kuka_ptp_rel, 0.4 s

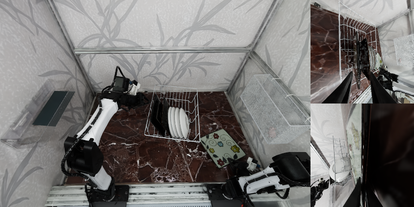R joints -85 100 18 -37 -61 -33, 155 -373 24, 85 32 -42, -39 -16 -91, 8. L joints -13 95 92 -47 34 -24, 396 114 277, 39 -66 -64, -19 -74 65, 37. Camera -114 66 876, 64 -1 -77, -1 -100 0

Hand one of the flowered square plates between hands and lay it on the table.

R: PTP_REL {A1 0.01, A2 -0.11, A3 -0.10, A4 0.55, A5 -0.01, A6 0.24}
R: GRIP(22.6)
L: PTP_REL {A1 0.13, A2 0.19, A3 0.44, A4 -0.76, A5 0.28, A6 0.27}
L: GRIP(38.1)
